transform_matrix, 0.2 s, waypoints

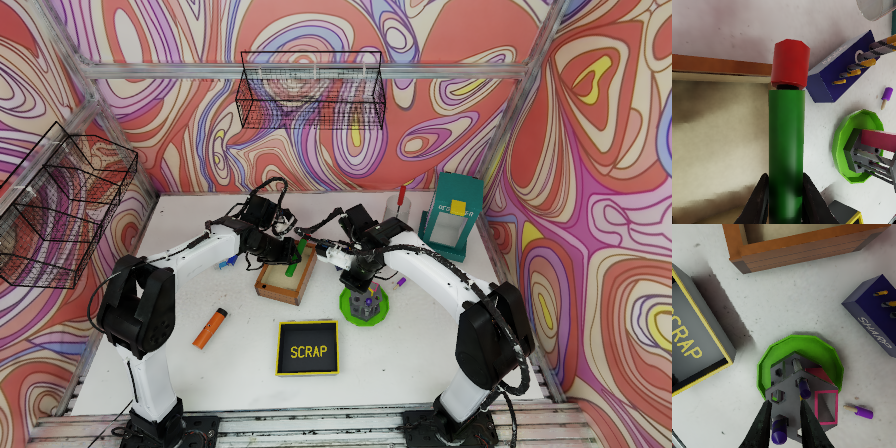R 295 -99 144, 15 24 -96, 88 -48 2, 22. L 394 50 105, 23 -51 -83, -31 -85 43, 20. Camera -124 -49 874, 64 -2 -77, -3 -100 0
right matrix: 0.458 0.876 0.151 0.295 0.841 -0.483 0.244 -0.099 0.287 0.016 -0.958 0.144; gripper: 0.022
left matrix: 0.922 -0.309 0.234 0.394 -0.157 -0.849 -0.505 0.050 0.355 0.429 -0.831 0.105; gripper: 0.020

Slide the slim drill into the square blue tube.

right matrix: 0.557 0.811 0.177 0.309 0.787 -0.584 0.198 -0.117 0.264 0.029 -0.964 0.152
left matrix: 0.943 -0.276 0.186 0.385 -0.158 -0.864 -0.479 0.054 0.292 0.422 -0.858 0.094; gripper: 0.000
